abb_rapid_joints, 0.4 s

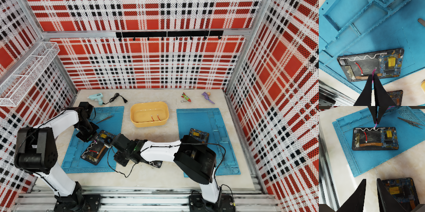R joints 65 109 69 -11 0 -1, 206 137 82, 27 57 -78, 91 -42 1, 23. L joints 0 99 66 -56 0 -58, 304 303 70, 1 0 -100, 84 -54 1, 2. Camera -135 -86 873, 65 2 -76, 1 -100 -2
T_ROB_R: MoveAbsJ [65.1,109.2,69.3,-11.5,0.4,-1.0], vmax, fine, tool0;
T_ROB_R: g_MoveTo 22.5;
T_ROB_L: MoveAbsJ [-0.4,98.6,65.8,-56.2,0.4,-57.9], vmax, fine, tool0;
T_ROB_L: g_MoveTo 2.3;

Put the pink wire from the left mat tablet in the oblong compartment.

T_ROB_R: MoveAbsJ [65.3,126.0,92.1,-17.2,-3.2,-5.3], vmax, fine, tool0;
T_ROB_R: g_MoveTo 22.3;
T_ROB_L: MoveAbsJ [2.4,96.8,70.9,-59.2,0.7,-49.6], vmax, fine, tool0;
T_ROB_L: g_MoveTo 0.0;
